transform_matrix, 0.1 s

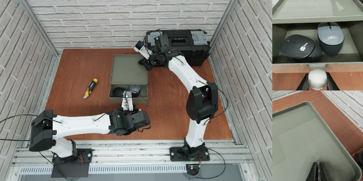R 449 -62 222, 40 65 -65, 85 -52 0, 0. L 212 8 177, 85 -2 -53, -4 -100 -3, 29. Camera -141 -39 908, 51 1 -86, -1 -100 -2
right matrix: 0.334 0.855 0.398 0.449 0.556 -0.519 0.649 -0.062 0.761 0.004 -0.648 0.222; gripper: 0.000
left matrix: 0.528 -0.043 0.848 0.212 -0.048 -0.999 -0.021 0.008 0.848 -0.030 -0.529 0.177; gripper: 0.029

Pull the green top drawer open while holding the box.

right matrix: 0.365 0.850 0.380 0.448 0.566 -0.526 0.635 -0.064 0.740 -0.016 -0.673 0.211
left matrix: 0.629 -0.046 0.776 0.169 -0.041 -0.999 -0.026 0.014 0.777 -0.015 -0.630 0.177; gripper: 0.023
